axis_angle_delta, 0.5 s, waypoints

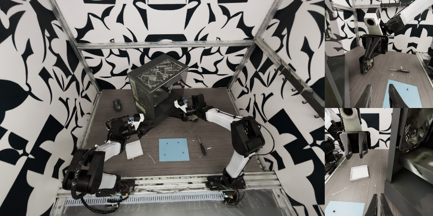R 349 -10 205, -5 97 -22, 100 5 0, 5. L 281 101 214, 28 -96 -3, -96 -28 4, 27. Camera -105 68 887, 60 -4 -80, -5 -100 1

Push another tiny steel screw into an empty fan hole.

right position: -3.1 -3.3 -4.8; rotation: -0.99 -0.14 0.02 27.8; gripper: 1.4
left position: -1.8 -0.4 -0.8; rotation: -0.08 -0.42 -0.91 5.1; gripper: 3.0
